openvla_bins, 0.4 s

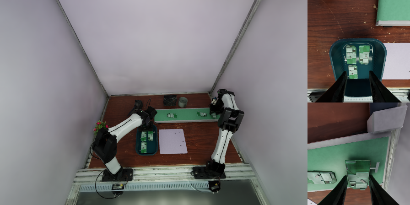R 537 99 995, 3 65 76, 99 9 -11, 44. L -55 206 846, 2 52 85, 100 -3 -1, 47. Camera 898, -3 -64 -77

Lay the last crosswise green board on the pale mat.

85 140 105 129 124 124 123 94 95 137 160 146 137 141
